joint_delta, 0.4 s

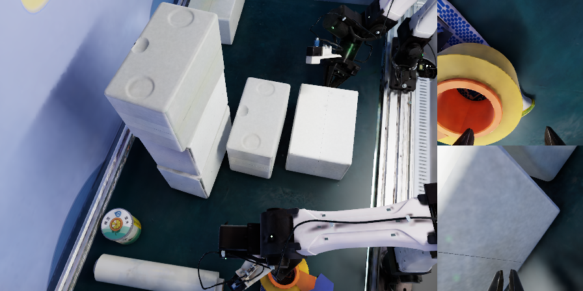R joints 8 78 16 10 -53 3, 215 -138 59, 24 85 -48, 53 -53 -67, 4. L joints 13 97 71 -64 1 -43, 288 364 100, 0 -2 -100, 82 -57 1, 60. Camera 304 477 896, 19 -40 -90, -96 -25 -10

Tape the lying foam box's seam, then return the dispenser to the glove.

R502503498510505504501 L499500500498489493499
